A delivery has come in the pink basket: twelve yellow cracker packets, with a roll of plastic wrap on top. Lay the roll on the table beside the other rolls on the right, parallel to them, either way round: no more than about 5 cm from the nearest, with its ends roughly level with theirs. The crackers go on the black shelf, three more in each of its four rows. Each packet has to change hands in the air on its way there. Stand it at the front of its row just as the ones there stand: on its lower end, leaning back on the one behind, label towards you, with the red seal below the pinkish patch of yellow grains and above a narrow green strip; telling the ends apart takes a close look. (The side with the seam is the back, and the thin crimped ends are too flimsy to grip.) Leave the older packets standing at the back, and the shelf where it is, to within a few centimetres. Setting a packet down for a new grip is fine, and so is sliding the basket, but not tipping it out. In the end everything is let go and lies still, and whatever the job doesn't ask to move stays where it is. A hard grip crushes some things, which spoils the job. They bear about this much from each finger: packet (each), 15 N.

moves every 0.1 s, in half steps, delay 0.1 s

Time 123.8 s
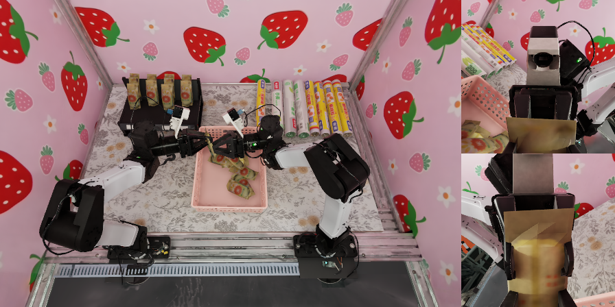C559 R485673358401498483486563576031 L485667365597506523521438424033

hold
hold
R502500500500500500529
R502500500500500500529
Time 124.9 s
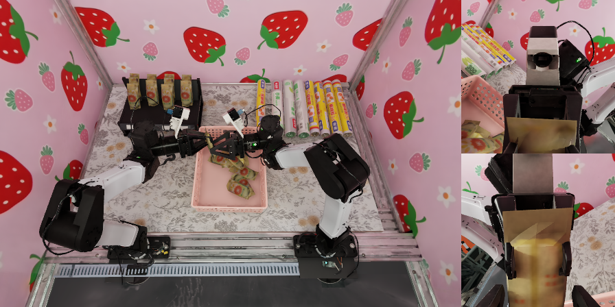C559 R487674359401499484487564575060 L484666365597505523521438424032

R567526505510508485500 L445506511499490510500
R550532495519512473500 L443514524498486516500
R531544490522514465500 L448516535497484521500
R517558490520518455495 L448516547497480525500
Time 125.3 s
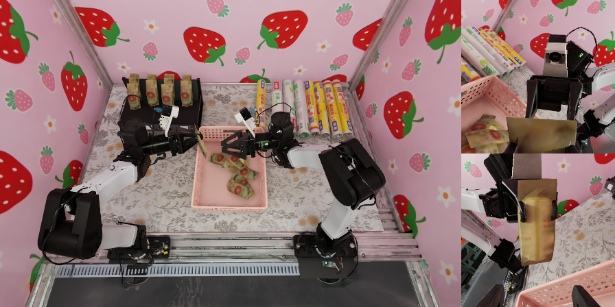C559 R495675360401506490495560580060 L476666368595509530529440426032

R511568494518522451495 L446520552496476527500
R508566497519522449495 L443526556496472529500
R508554501521524449495 L443532558494470529500
R509544507525524448495 L442536562492470531500
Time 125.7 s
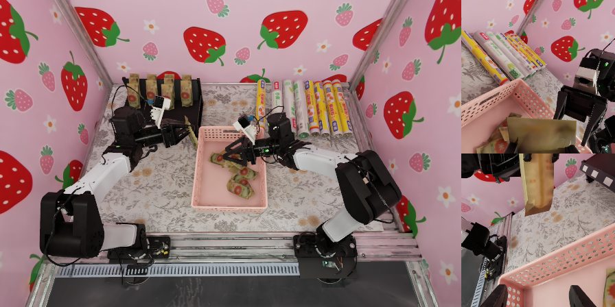C559 R497683358405531503518550585053 L467665377588520543546445430032

R511536509526526450495 L440540564490468532500
R511534511528526450495 L436538565492468531500
R514532512526528450495 L436536563492468531500
R514528514528528450495 L434534563492468531500
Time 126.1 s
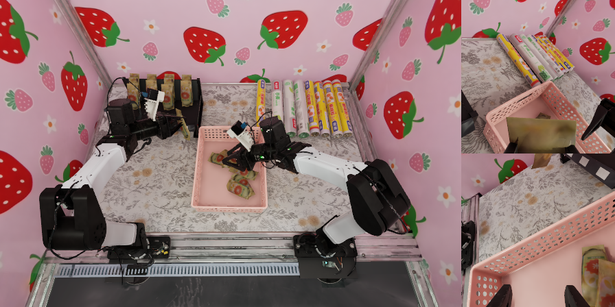C559 R497687357414549515535536586046 L460667386579530554561451438032

R517524518528528452495 L434534565492466531500
R517520518528528452500 L434532565492466531500
R519516520528530452500 L432534564492466531500
R519514520530530452500 L430532564494466531500
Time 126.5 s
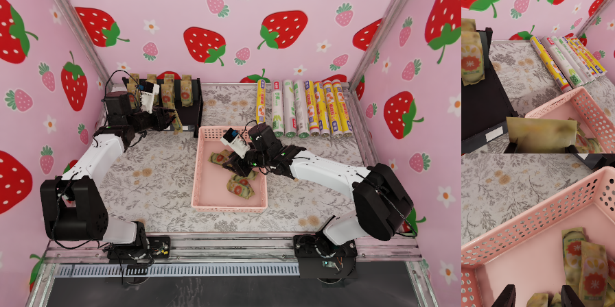C559 R498692356430565530551516585041 L452669395565540564576459449032

R519512522530530454500 L428530564494466531500
R521512521530530452500 L428528564494466531500
R521516521528532452500 L426526564494466533500
R521520521526532450500 L426526564494466533500
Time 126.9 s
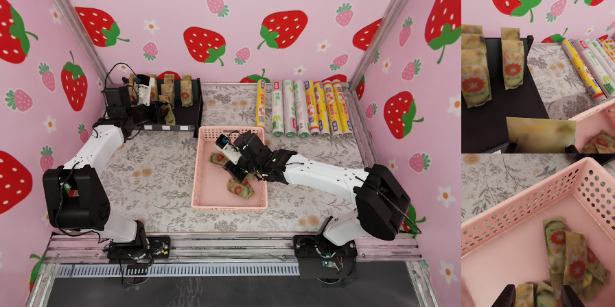C559 R499693356449573546560492580041 L443671405549548573587469462032

R523524519526534450500 L426528562492466533500
R525522519526534452500 L424530563492466531500
R527520519528534452500 L423530561492466531500
R527516519528534452500 L423530559492466531500
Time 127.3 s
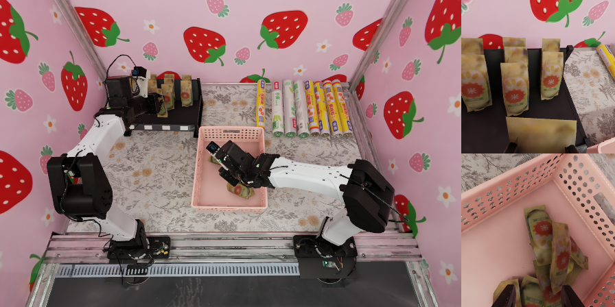C559 R499696356472575559563468570041 L434673415530554579595482476032

R526514517528536452500 L423530559494466531500
R526512515528534454500 L429534556494470529500
R528510512527530458500 L436536549493474525500
R530506510522526465500 L449534539494480519500
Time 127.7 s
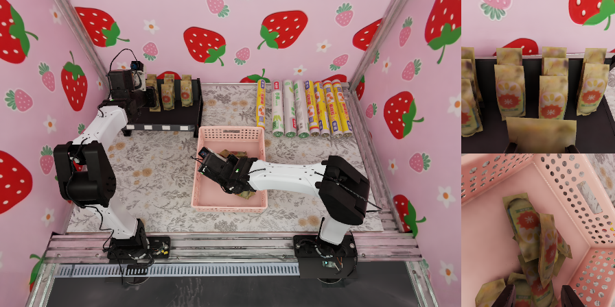C559 R500699357498571571562445556041 L425676425510558581599494492032

R527510508520522469500 L456532532496486515500
R521514509519520473500 L464528529497490510500
R519520506515516476500 L467524529499494508500
R517518506513512480500 L473520526499494508500
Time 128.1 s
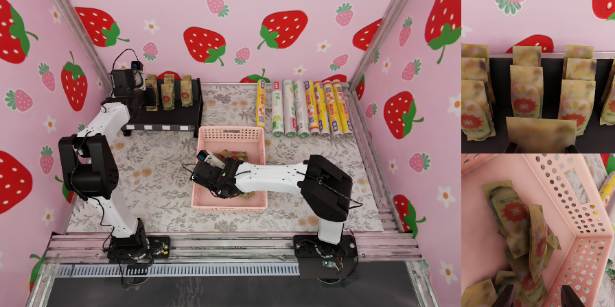C559 R502701357511566574559435548041 L421680428504560580600498496032

R513514506512510486500 L477516521501496508500
R509512505511508490500 L481512521501496506500
R507516505509506491500 L480512519501498506500
R504518503507504491500 L480514519501498506500
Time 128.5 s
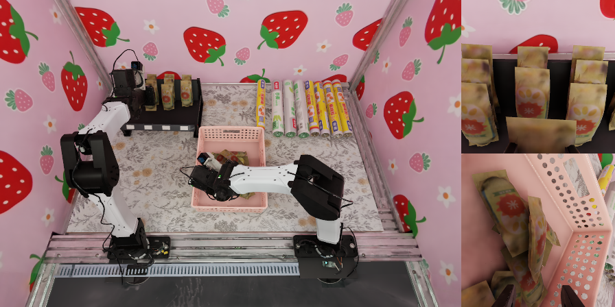C559 R503703357516563576558432545041 L420681430503560580600499497032

R504518503507504491500 L480516517501498506500
R504514503507504491500 L484514514
R504510503507504493500 L485512512
R504508503507502493500 L487512512
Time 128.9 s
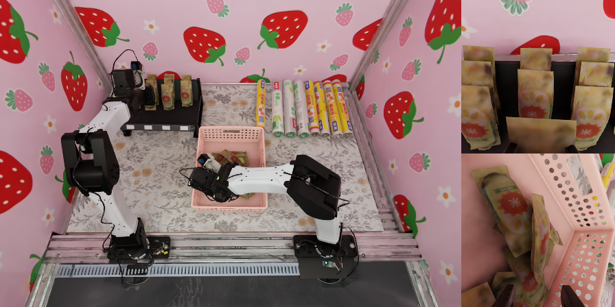C559 R503705357518563576557431544041 L419682431502560580600499497032

R504506503507502493500 L487512510
R504506503507502493500 L489510508
R504506503505502493500 L491504505
R502504502 L497498504
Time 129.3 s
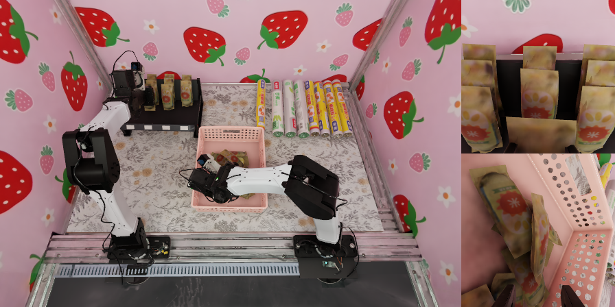C559 R503706357519561577556429542041 L418684431501560580600501498032

L498496502
hold
hold
hold
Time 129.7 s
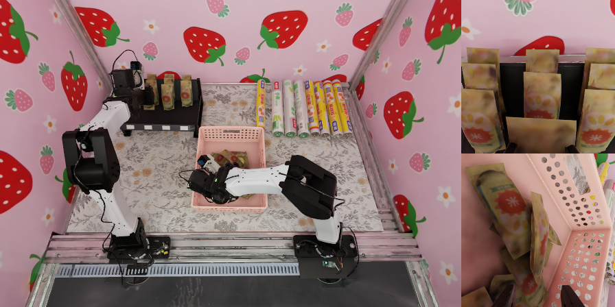C559 R503706358520560578556428541041 L417683432501559580600502498032

hold
hold
hold
hold
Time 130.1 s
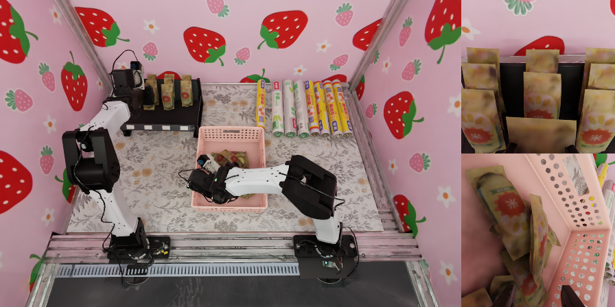C559 R503706358520559578556428541041 L417683432501559580600502498032

hold
R503504504 L500504502
R503508510 L503508506
R506510513498502500500 L501508510
R508514515 L504508512
R509518519497502496500 L504502514
R509516519 L504498512
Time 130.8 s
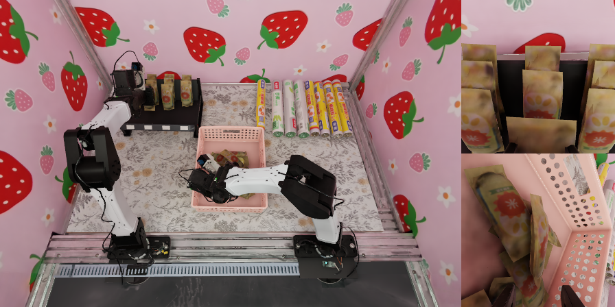C559 R503706358521559578556428540041 L417685433501561580600502498032

R508516517 L504496514
R506514517 L504498514
R506514517 L504500514
R509518519496500499500 L504502514
